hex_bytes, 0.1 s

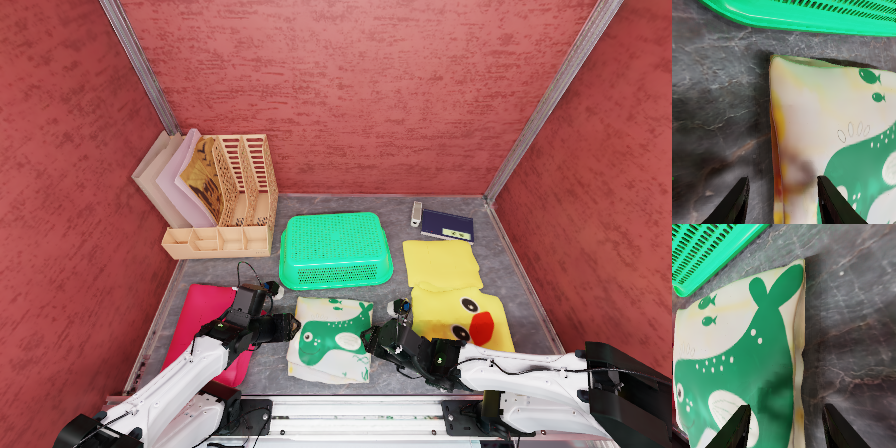R 104 752 224, -46 76 46, 82 56 -11, 47. L -118 750 254, 49 81 34, 87 -49 -10, 47. Camera 797, 1 77 63, 100 -1 0

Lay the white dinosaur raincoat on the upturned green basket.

8057F97FF8078028027588098007F780080080074A
